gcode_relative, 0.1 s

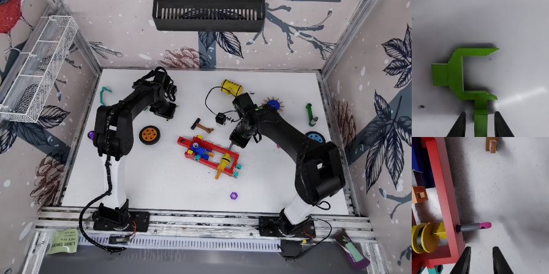R 309 -117 87, 13 23 -97, 86 -50 0, 25. L 458 178 18, 17 -11 -98, -34 -94 4, 30. Camera -100 -22 908, 45 3 -89, 4 -100 -1

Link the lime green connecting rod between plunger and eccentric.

T1 G91 G1 X0.0 Y0.0 Z0.0 A0.0 B0.0 C0.0 S25.5
T2 G91 G1 X0.0 Y0.0 Z0.0 A0.0 B0.0 C0.0 S25.8
